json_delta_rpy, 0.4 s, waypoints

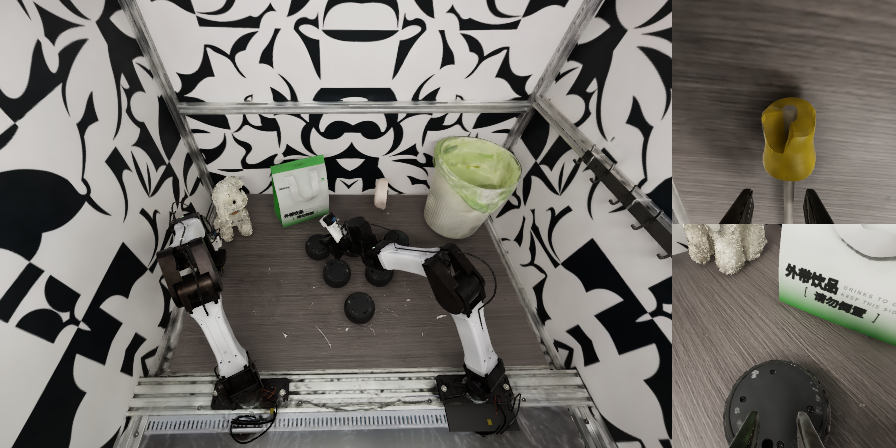R 453 105 89, 53 70 -48, 80 -60 0, 23. L 358 480 25, -9 -1 -100, 7 -100 0, 32. Camera -129 98 898, 63 -3 -78, -2 -100 2

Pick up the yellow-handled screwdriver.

{"right": {"grip": 0.23}, "left": {"position": {"x": 3.9, "y": -2.2, "z": -11.3}, "rotation": {"roll": 0.4, "pitch": -0.9, "yaw": 1.4}, "grip": 0.00}}
